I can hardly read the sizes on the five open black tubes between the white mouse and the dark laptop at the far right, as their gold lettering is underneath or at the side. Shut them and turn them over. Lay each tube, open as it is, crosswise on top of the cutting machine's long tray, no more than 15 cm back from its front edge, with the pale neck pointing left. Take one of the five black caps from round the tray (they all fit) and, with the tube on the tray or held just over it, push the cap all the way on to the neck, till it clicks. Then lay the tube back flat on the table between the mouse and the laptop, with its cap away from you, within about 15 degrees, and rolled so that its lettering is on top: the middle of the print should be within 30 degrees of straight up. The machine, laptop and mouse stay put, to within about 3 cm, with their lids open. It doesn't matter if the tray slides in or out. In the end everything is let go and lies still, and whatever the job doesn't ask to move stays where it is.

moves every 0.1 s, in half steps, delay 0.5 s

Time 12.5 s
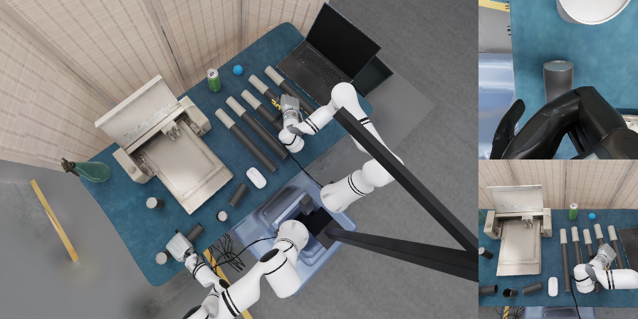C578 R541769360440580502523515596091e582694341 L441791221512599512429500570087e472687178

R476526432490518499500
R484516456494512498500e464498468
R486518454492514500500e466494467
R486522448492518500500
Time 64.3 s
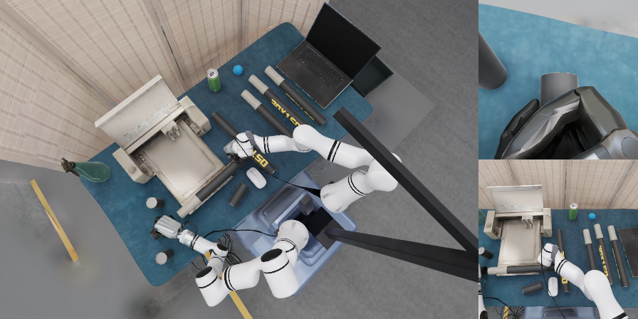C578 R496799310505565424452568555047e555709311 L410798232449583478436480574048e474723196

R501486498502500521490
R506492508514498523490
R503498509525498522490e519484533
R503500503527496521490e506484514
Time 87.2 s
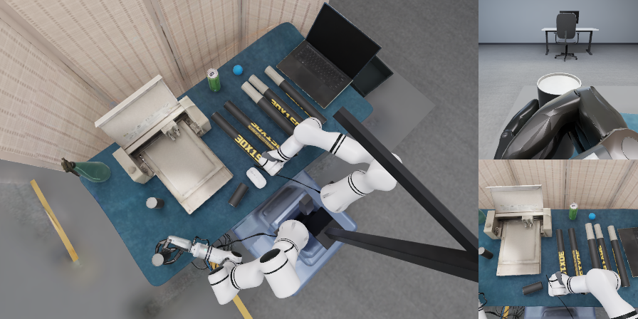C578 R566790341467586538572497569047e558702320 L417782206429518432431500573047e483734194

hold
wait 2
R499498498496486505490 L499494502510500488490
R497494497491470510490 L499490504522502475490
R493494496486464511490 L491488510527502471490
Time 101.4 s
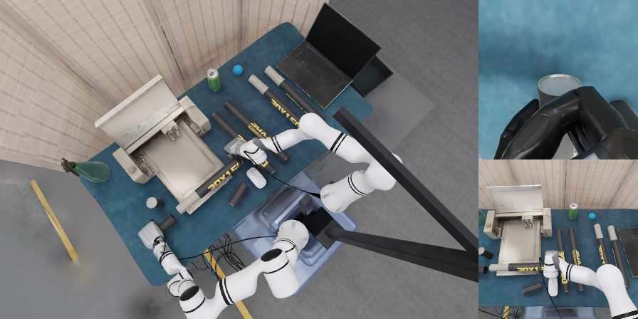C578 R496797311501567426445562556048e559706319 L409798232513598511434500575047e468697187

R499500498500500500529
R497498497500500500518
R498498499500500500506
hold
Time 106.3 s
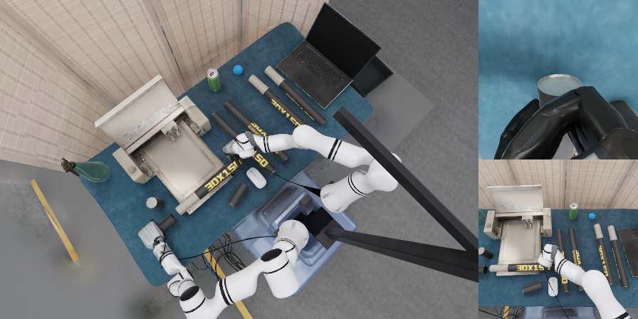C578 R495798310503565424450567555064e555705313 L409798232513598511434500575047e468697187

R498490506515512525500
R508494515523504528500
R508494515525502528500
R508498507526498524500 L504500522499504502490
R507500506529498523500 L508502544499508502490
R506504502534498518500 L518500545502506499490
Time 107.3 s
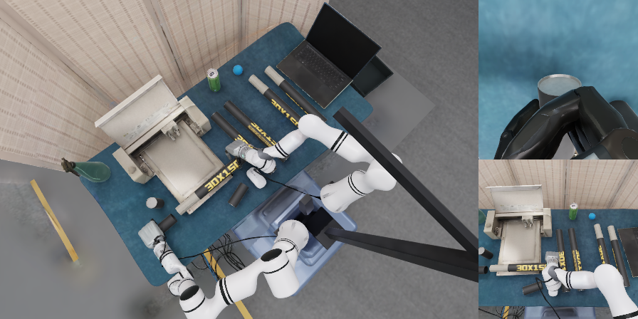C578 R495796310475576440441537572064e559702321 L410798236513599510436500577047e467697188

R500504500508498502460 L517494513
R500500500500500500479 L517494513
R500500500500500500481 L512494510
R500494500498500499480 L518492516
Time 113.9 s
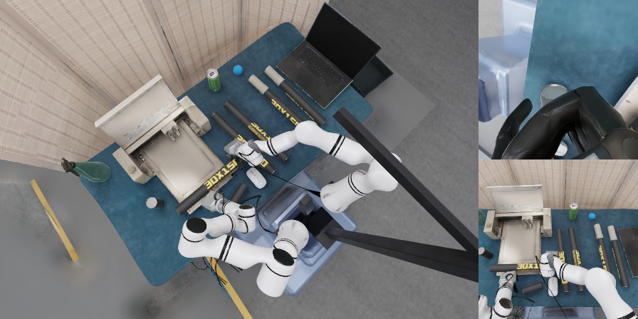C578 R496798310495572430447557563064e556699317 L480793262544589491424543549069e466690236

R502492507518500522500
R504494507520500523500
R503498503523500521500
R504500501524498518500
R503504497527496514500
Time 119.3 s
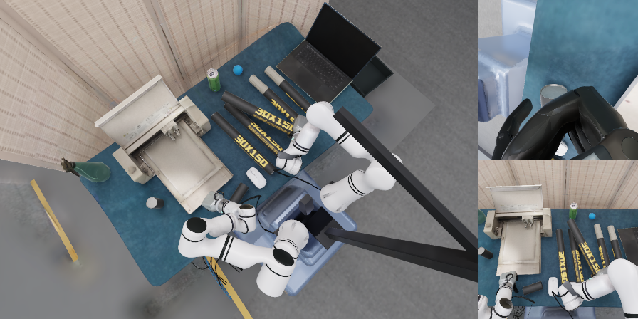C578 R562784344452585521550507587047e565696329 L480793262544589491424542549069e466690237

R511540499503526497490
R509532498502520499490
R504526499501510498490
R502524501
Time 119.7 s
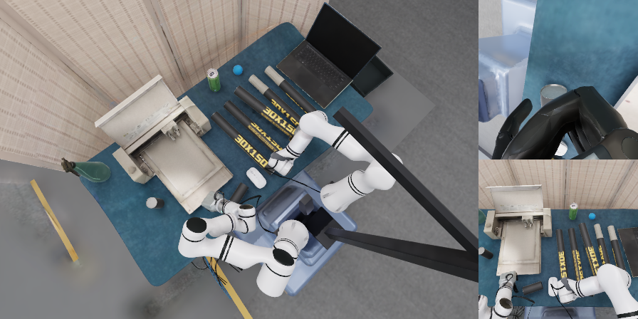C578 R566793342458586529563504577047e564704325 L480793262544589491424542549069e466690237

R502522501
R501518502
R501510502
R501510502
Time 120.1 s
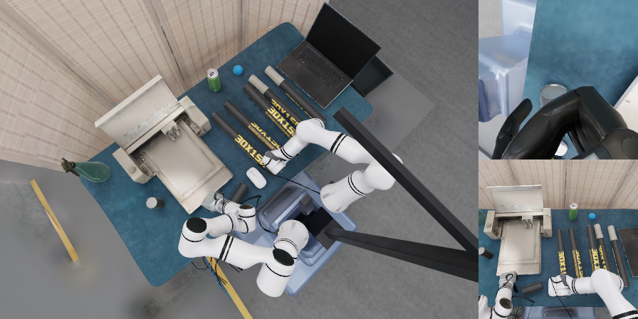C578 R567800342464586536573502569047e563711322 L480793262544589491424542549069e466690237

R501512502499498498490
R501516502e495504490
R501512504
R501508502
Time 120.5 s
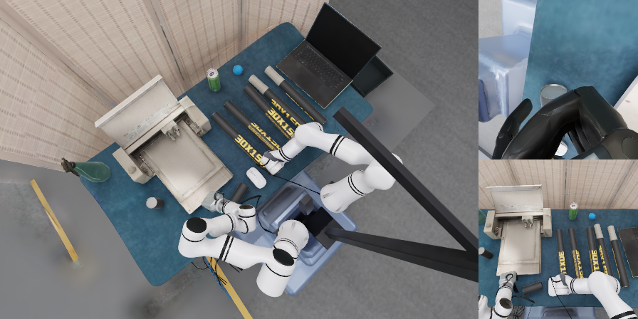C578 R567804342464586536573502568047e563714320 L480793262544589491424542549069e466690237

hold
hold
hold
hold
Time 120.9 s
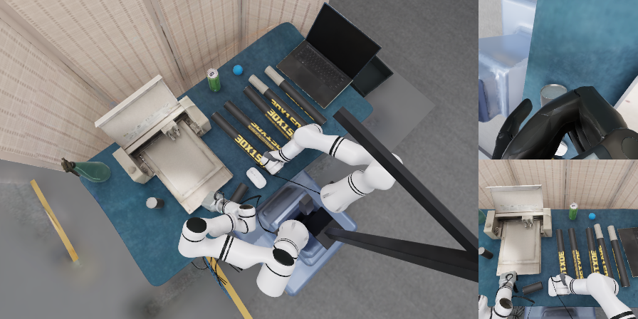C578 R567806342464587535573502569047e562715319 L480793262544589491424542549069e466690237

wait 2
R499500498498502499527
R499498498498502499527
R497498497497500497517
R497498495495500494506
R497484497
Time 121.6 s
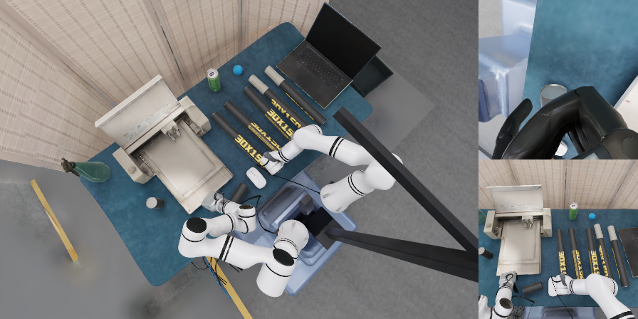C578 R568807342465587535573502569048e562715318 L480793262544589491424542549069e466690237

R499468496
R499448498
R499438498
R510446524502500499500
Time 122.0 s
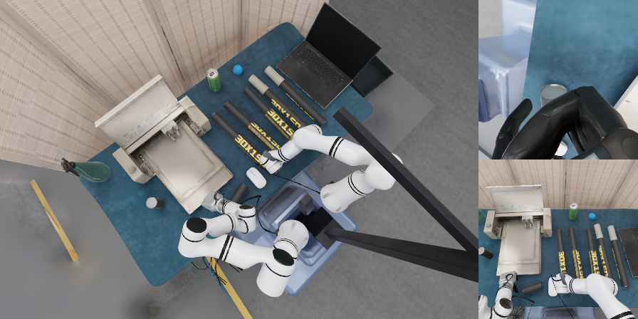C578 R567806342467588533573501569062e562714319 L480793262544589491424542549069e466690237

R519460547506500495500
R518478539504500495500
R518492539503498497500
R520498544503498497500
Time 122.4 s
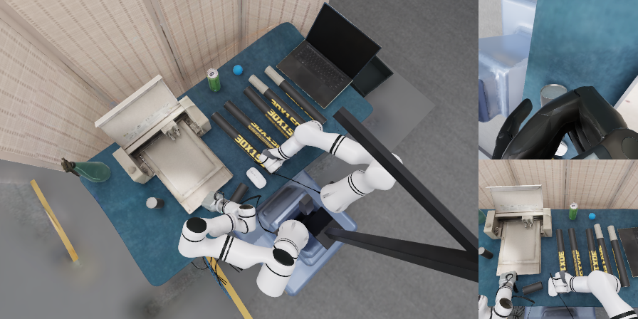C578 R567797342467588533573501568062e562709322 L480793262544589491424542549069e466690237

R519496547
R513498535
R511502526502500499500
R510508522
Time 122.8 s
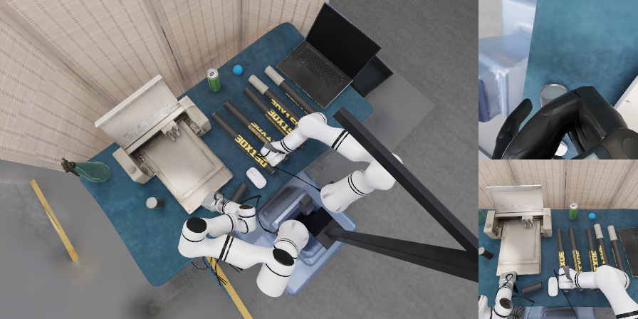C578 R571792350470588535572497569062e564704326 L480793262544589491424542549069e466690237

R508508517503500497500
R506506514
R505506512
R506506514
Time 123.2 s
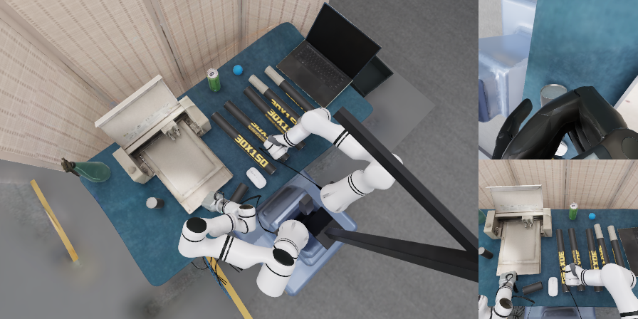C578 R574791358471588537572495569062e567703329 L480793262544589491424542549069e466690237

R505506512501500498500
R505504512
R503504505
hold
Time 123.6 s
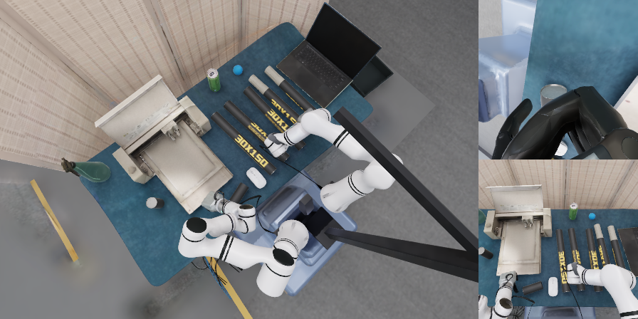C578 R575792361472588538572493569062e567705329 L480793262544589491424542549069e466690237

hold
hold
R500524500 L521508514
R500548500 L543516531
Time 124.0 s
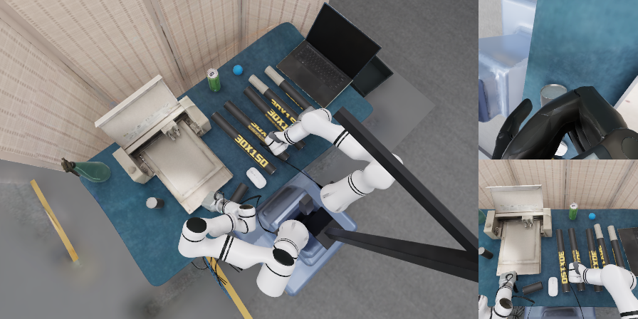C578 R576793363473588539572492569062e568706329 L480793262544589491424542549069e466690237

R499556496 L558532536
R501550498 L554542529
R500538500 L546546514
R500530500 L536544506
R500516500502498501490 L523536501
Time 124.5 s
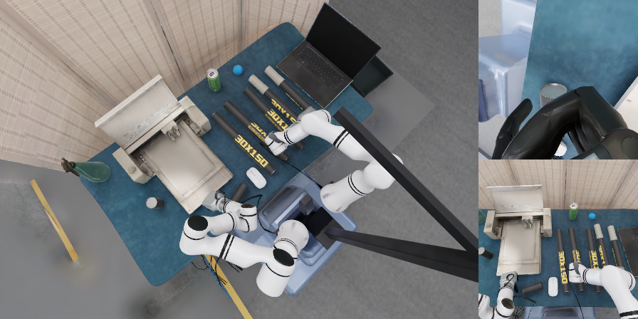C578 R576798363473588539572492569062e568709328 L484795264544589491424542549069e468694240

R500506500502498501490 L517530499
R500500500501500498464 L509516498500500500460
R500500500500500500467 L502506499500500500460
R501500498500500500481 L498502499500500500482
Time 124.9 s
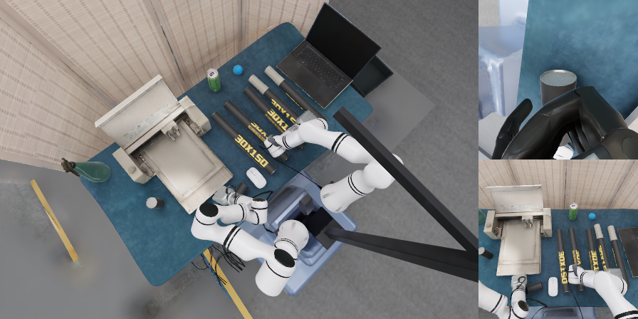C578 R576806363473588539572492569062e567716324 L493804268544589492424542549069e474704248

R501500498500500500481 L500500500500500500482
R500498500500500500481 L501500498500500500482
hold
hold
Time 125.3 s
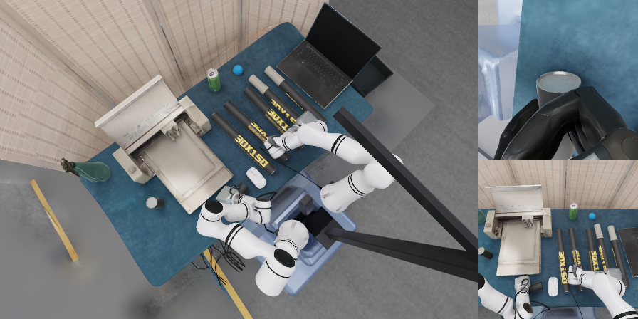C578 R576807363473588539572491569047e567718323 L495806268544589491424542550047e476708250

R500488500503502503490
R500476500507502506490
R500454500505500504490 L500490500
R498440499503498503490 L500482500
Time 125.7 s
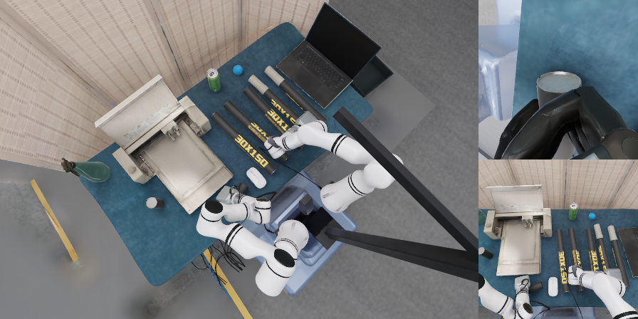C578 R576807363473588539571491569048e567717324 L495806268544589491424542550047e476708250

R498456501 L499486502
R500454500 L499476502
R499440498 L499462502
R497454503 L499462504
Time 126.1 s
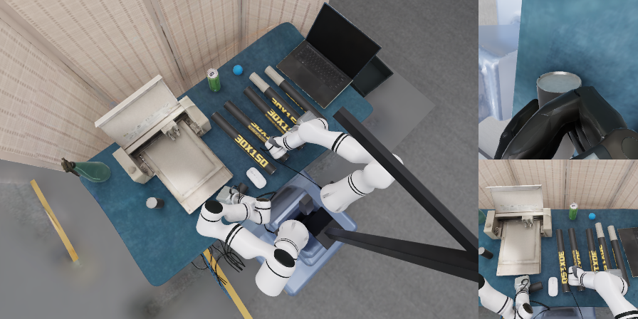C578 R577802363471586542572491569048e568714326 L495806268544589491424543550047e476707249

R498486501 L499472504
L501480502
L499484504
L499484504
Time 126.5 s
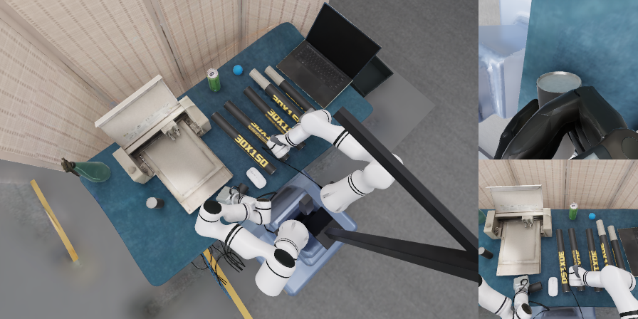C578 R577790363470585543572491569048e568705330 L495800267544589491424543549047e475704249

L499484502
L501486502
L501492502
L499496502
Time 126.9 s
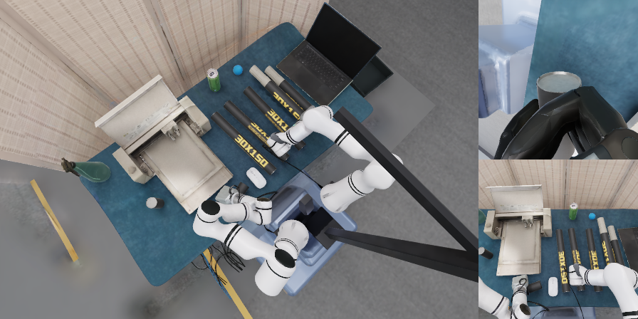C578 R576789363470585543572491569048e568703331 L495796268544589491424542549047e474701250

hold
hold
hold
R499496498494488505490 L478480496
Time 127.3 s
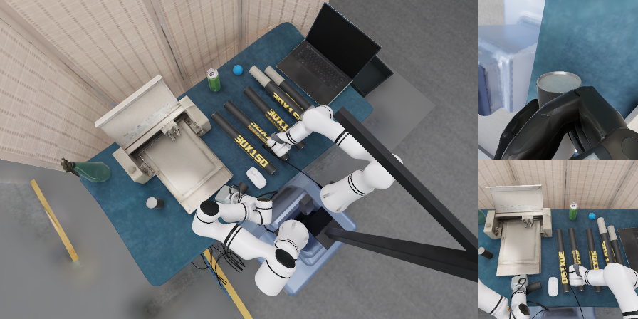C578 R576789363470585542572491569048e568702331 L495794268544589492424542549047e474699249

R495494496489474507490 L455462491
R498494499492478506490 L457466491
R495496496492480506490 L455472489
R492498493492478506490 L448470485502502501490
R490496493492476506490 L434466484
R487496488490476505490 L434468483502502501490
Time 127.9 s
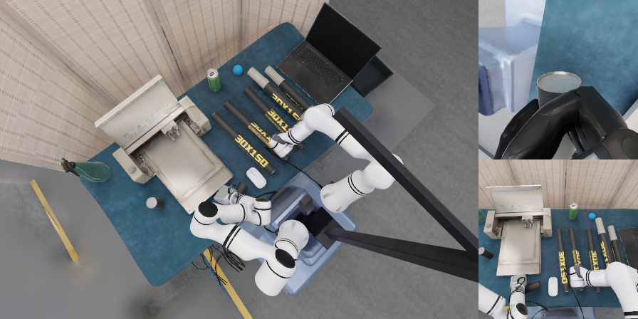C578 R576789362464586536566496575048e570700333 L491791267544589491425542550047e472695246

R483496487490476505490 L433470480504502501490
R481498486490476505490 L431470480503502503490
R490498493493486504490 L460482486
R486498490493486502490 L457484489
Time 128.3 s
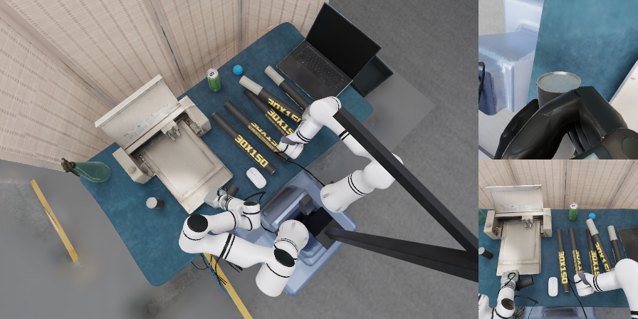C578 R573788360454586523552505585048e573693336 L479784264543590491425541552047e466682234

R478498483491480503490 L446482484502502501490
R471498477488476505490 L425476478503502503490
R483498489495486503490 L456486485
R479500487495484503490 L456486485501500502490
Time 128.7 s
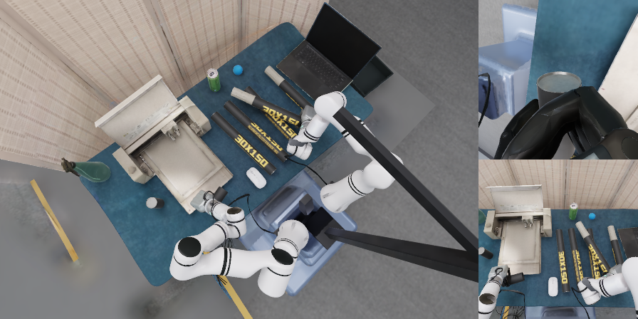C578 R571787358449585512541511591048e575690338 L468779261542591492425539553047e465672222

R471498479491478502490 L447486482501502502490
R462498474489476503490 L426480476503502505490
R475498484493486502490 L455488484
R472500481493484502490 L455492483
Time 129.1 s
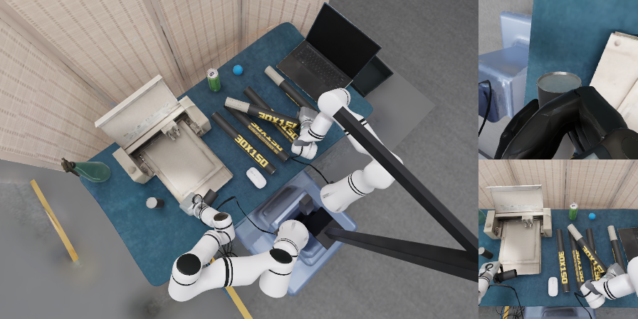C578 R566787354446584499528518594048e577686338 L458776257541591491426539555047e467665212

R464500475489478501490 L446494480502502501490
R453498469487476502490 L425488472503502503490
R472498483493486502490 L458494481
R468498480493486502490 L458498479501502502490
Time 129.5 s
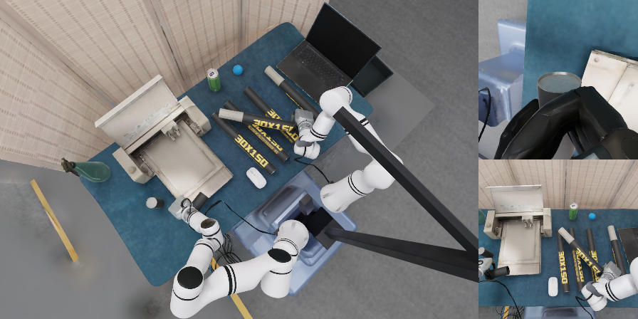C578 R561787350446583488516524596048e577684338 L448773254539592492426536557047e469661207

R459500471490480499490 L446502478501504502490
R446500465489476501490e502494501 L426500468501502504490
R468500482493486502490e505502504 L458500481
R468500482491486502490 L462508480502504501490
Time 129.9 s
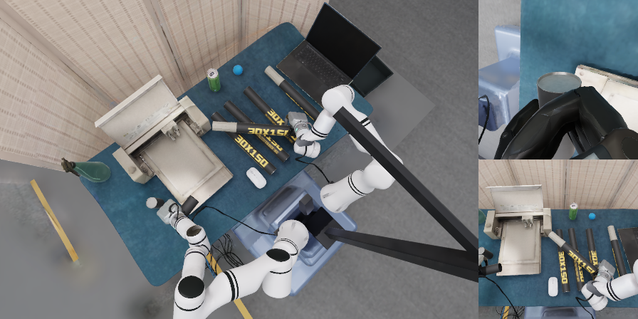C578 R554787345448582474502531595048e577681338 L437772250538592493427535559047e470660202

R458502473490480497490 L451516477504506501490
R442500464488478499490 L434520464503504503490
R465500477494488500490 L462514480
R466502480492488500490 L470522481502504501490
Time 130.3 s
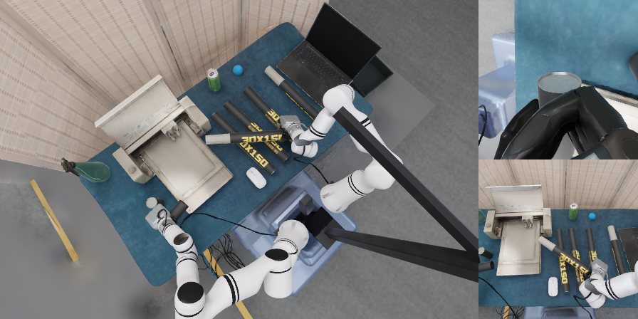C578 R546787340452580463490537593048e577680338 L427771245536593493427533560047e470662198

R456504472490478497490 L461534478503506503490
R438500463487476500490 L450544464503504503490
R440502461486476498490 L464554468505506504490
R440504461487478496490 L476564474505506504490
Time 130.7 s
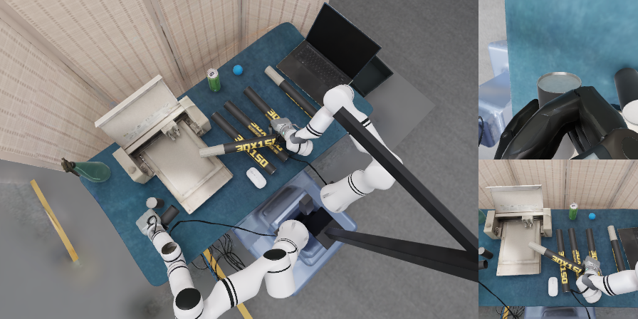C578 R538787335459578452479543588048e576678337 L417775241534594493429531564047e469669193

R442504464488480497490 L484566476506504502490
R440506461488476497490 L497562489507506504490
R436506462487474494490e477528487 L511562497509508505490
R446504465487480496490e481528488 L520552504508508502490
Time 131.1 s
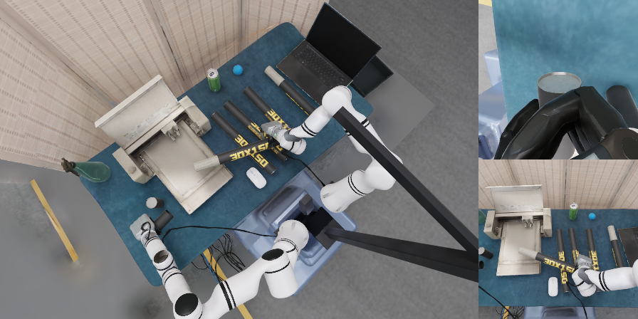C578 R529787329469575441467550580048e573678335 L409782235531595493432527568047e469680187

R444506465487482496490 L510526501
R441512466488476492490 L501506502
R449508468490484497490
R455510470494496500490
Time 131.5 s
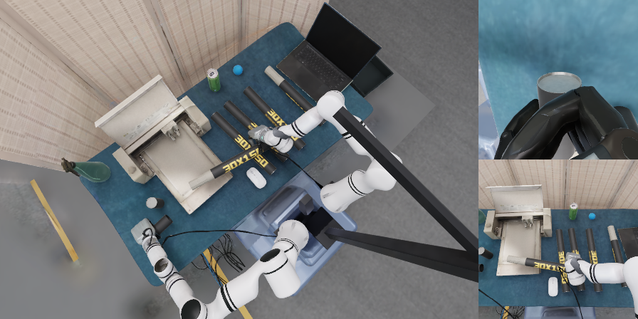C578 R516788321486570430454558567048e568682331 L408796232527596495435522573047e471696181

R456514472
R455512470
R476508482
R484512491
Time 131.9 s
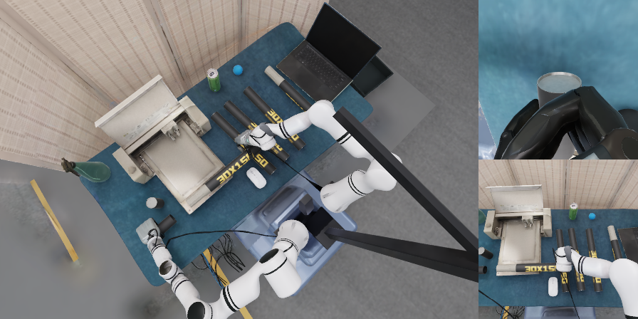C578 R506790316498566425448564557048e562688326 L409798232527596496436521574047e473702179

R484518491
R483518487
R486514490
R492510493
